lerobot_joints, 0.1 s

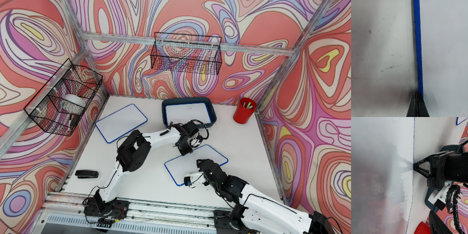R joints 53 52 27 -21 20 -75, 206 -127 109, 67 32 -67, 58 34 74, 54. L joints -47 130 101 -48 5 16, 323 -56 14, 9 -20 -98, -89 -46 2, 0. Camera -116 -9 881, 63 3 -78, 8 -100 3
{"right_j1.pos": 53.5, "right_j2.pos": 52.0, "right_j3.pos": 26.8, "right_j4.pos": -20.7, "right_j5.pos": 20.0, "right_j6.pos": -74.5, "right_grip.pos": 56, "left_j1.pos": -46.7, "left_j2.pos": 130.4, "left_j3.pos": 101.0, "left_j4.pos": -48.2, "left_j5.pos": 4.6, "left_j6.pos": 15.8, "left_grip.pos": 0}

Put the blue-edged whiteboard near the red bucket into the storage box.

{"right_j1.pos": 51.9, "right_j2.pos": 53.2, "right_j3.pos": 28.8, "right_j4.pos": -16.3, "right_j5.pos": 18.9, "right_j6.pos": -75.8, "right_grip.pos": 42, "left_j1.pos": -45.5, "left_j2.pos": 132.5, "left_j3.pos": 101.9, "left_j4.pos": -48.4, "left_j5.pos": 3.4, "left_j6.pos": 16.7, "left_grip.pos": 0}
